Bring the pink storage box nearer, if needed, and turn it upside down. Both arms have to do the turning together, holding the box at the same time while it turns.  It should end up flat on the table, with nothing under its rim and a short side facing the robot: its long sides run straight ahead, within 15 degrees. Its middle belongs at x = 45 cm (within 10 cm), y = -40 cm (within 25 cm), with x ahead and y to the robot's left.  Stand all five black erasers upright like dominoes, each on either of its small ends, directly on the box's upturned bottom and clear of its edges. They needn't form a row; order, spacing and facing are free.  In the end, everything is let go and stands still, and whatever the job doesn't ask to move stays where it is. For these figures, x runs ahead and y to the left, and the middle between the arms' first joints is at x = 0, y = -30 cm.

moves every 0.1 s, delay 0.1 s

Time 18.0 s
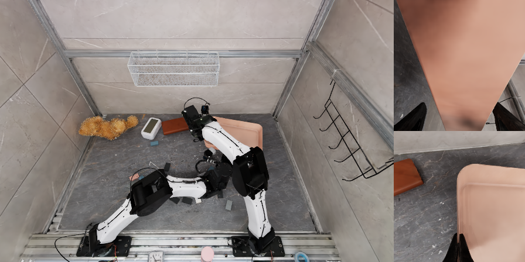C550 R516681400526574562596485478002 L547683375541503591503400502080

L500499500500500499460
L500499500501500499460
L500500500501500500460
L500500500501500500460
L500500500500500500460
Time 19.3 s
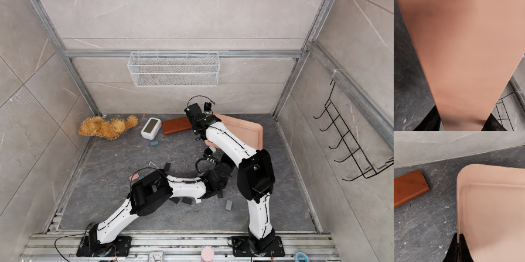C550 R516675400519571568597497476002 L547681375542500591513401494043

R505455486511502520499 L495482489511502520490
R506453485512502521499 L496481488512502522490
R505462486510502519499 L496486489510502519490
R506458484512502520499 L496483489512502520490
R507456484513501522499 L495483489513502522490
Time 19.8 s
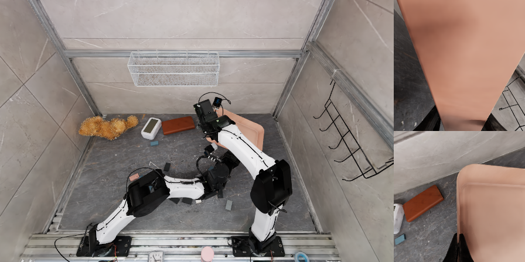C550 R519661397508564576595519475002 L547676373544497589531407481043

R506464486511501519499 L495486490510502520490
R507460484512501521499 L495483490512502521490
R508457482513500522499 L494481490513501523490
R506466485511500519499 L494485492511501520490
R507462483513500521499 L494482491512501521490
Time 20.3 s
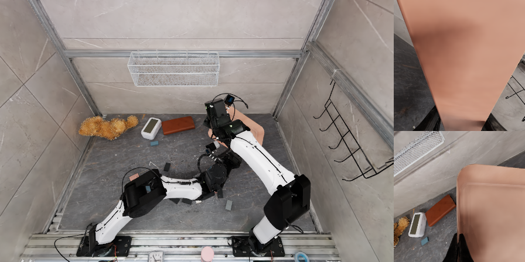C550 R523648392498554584588541476002 L546672370548494587548418468042

R508460481514500522499 L492481492514501523490
R506468484512499519499 L493484493511500520490
R508463482513499521499 L493480493513500521490
R509462480515499523499 L492479493514500523490
R506470484512499520499 L492483494511500520490
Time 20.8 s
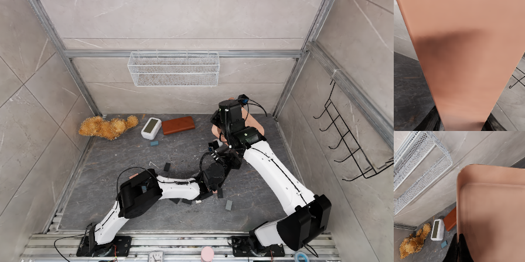C550 R528637387491541591578559481002 L545668368551491585561434456042

R508467481514498521499 L492480493513499522490
R509465479515498523499 L491478493514499524490
R513463475518498526499 L490476492517499527490
R515459473519498528499 L490472492518499528490
R515460472520497528499 L490470492519499529490
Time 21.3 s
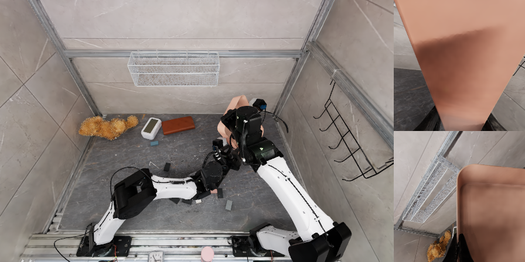C550 R535626380487523597563577490002 L545663366556491582572456446042

R515463473520497528499 L489469492519499529490
R515466473520496529499 L489470492520499529490
R515468473520496528499 L489469492520499529490
R514471473520495528499 L490468491521500528490
R514472472520494528499 L491467490521501528490
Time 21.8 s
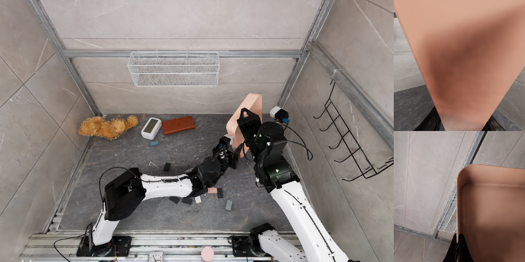C550 R544615369488497599538592508002 L543655365559491580580491441042

R515474472520494528499 L492466489521501528490
R515476471520493527499 L493465487521501528490
R515477471521493527499 L495463486522501528490
R515477470522494527499 L496461487522501528490
R515478470523494526499 L496460487522501528490
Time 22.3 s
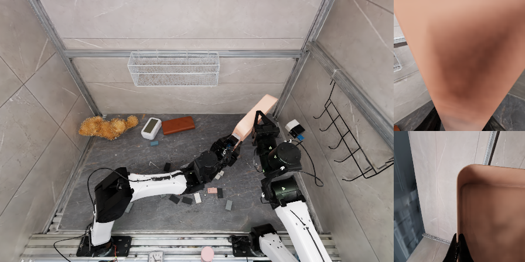C550 R554609360495474596510596527002 L541647364561493579577526442041

R515480470523494526499 L496460485522502528490
R515482470523494526499 L497461484521503529490
R515482468524493525499 L498462482521503529490
R514485469524493524499 L499462481520503529490
R512487469524493523499 L500465480519504529490
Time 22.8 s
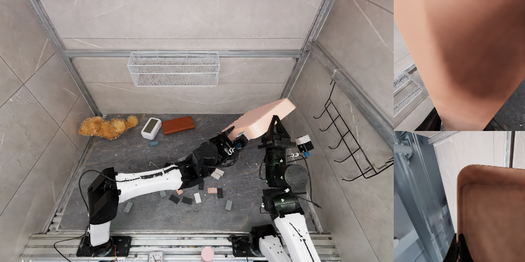C550 R564605351510453588482586548002 L540635363563495578564560452041

R510489470524493523499 L500466479519503528490
R508490470524493522499 L500466477518503528490
R506491471524493521499 L500467476518503528490
R506493472524494520499 L502468475517502528490
R503494474523494518499 L502472474515502527490
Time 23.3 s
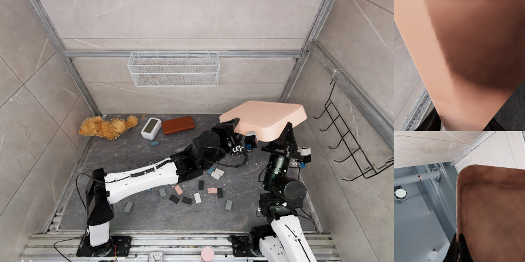C550 R572604343529441575459563566002 L541622361565498576540586468040

R501496478521494515499 L503478476513502524490
R500498483517495511499 L504486479509502520490
R497498487513495505499 L505496482504503514490
R496497488511496503499 L505499483502503512490
R495497489511496502499 L505500483502503512490
